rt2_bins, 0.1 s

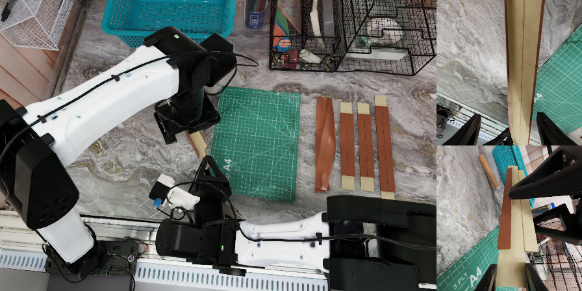R 189 50 108, 97 10 -23, 25 -38 89, 29. L 258 88 131, -4 10 -99, 46 -88 -11, 64. Camera -1 -3 721, 36 4 -93, 2 -100 -4

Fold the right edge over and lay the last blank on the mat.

0 128 128 128 128 128 128 255 128 128 128 128 128 129 68
